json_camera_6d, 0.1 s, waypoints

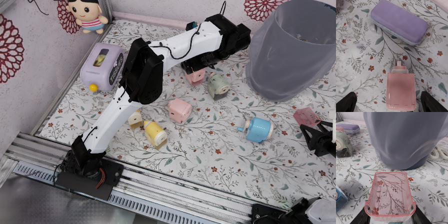R 456 45 681, -26 -57 78, 96 -25 14, 54. L 93 -186 784, -31 -6 95, 87 -42 26, 82. Camera 695, -2 -53 -85
{"right": {"position": [0.456, 0.045, 0.681], "rotation": [-0.110, -0.783, -0.613, 0.958, -0.247, 0.143], "gripper": 0.054}, "left": {"position": [0.093, -0.186, 0.784], "rotation": [-0.385, -0.904, -0.187, 0.868, -0.423, 0.259], "gripper": 0.082}}

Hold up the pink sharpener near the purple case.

{"right": {"position": [0.457, 0.045, 0.682], "rotation": [-0.101, -0.785, -0.611, 0.959, -0.242, 0.151], "gripper": 0.033}, "left": {"position": [0.102, -0.185, 0.839], "rotation": [-0.386, -0.905, -0.180, 0.868, -0.422, 0.260], "gripper": 0.083}}
